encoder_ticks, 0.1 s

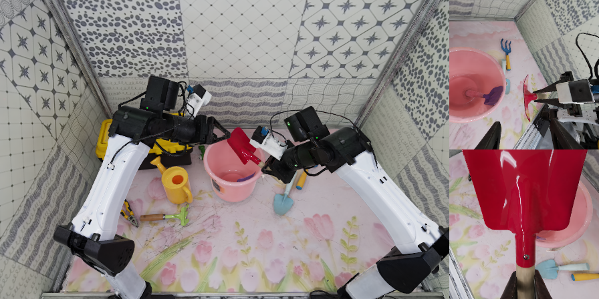R joints 31 91 106 -72 -14 -22, 300 -64 302, 31 50 -81, 85 -52 0, 18. L joints -22 97 123 -70 38 -17, 337 69 394, 28 -79 -55, -45 -61 65, 55. Camera -108 56 889, 63 0 -78, 0 -100 0
2406,3081,3250,1233,1889,1795,18,1797,3146,3444,1247,2486,1852,55

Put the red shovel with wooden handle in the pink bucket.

2406,3081,3250,1233,1889,1795,0,1796,3145,3440,1255,2485,1850,56
